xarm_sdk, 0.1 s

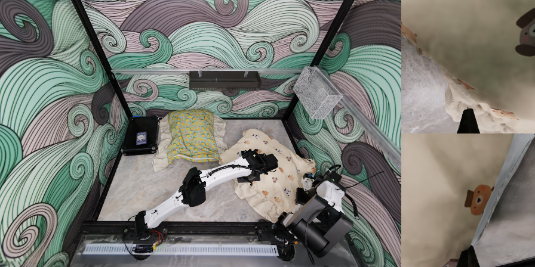R 127 -431 45, 14 -4 -99, -30 -95 0, 0. L 226 -165 98, 30 -3 -95, 3 -100 5, 0. Camera -153 45 866, 66 1 -75, 1 -100 -1
right.set_servo_cartesian([126.7, -431.5, 44.9, -179.9, -8.3, -17.6])
right.set_gripper_position(0)
left.set_servo_cartesian([225.5, -165.3, 97.7, 177.2, -17.2, 2.6])
left.set_gripper_position(0)

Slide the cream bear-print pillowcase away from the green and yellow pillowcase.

right.set_servo_cartesian([126.8, -431.4, 44.9, -179.8, -8.4, -17.5])
left.set_servo_cartesian([226.1, -151.1, 96.0, 180.8, -18.8, 3.0])
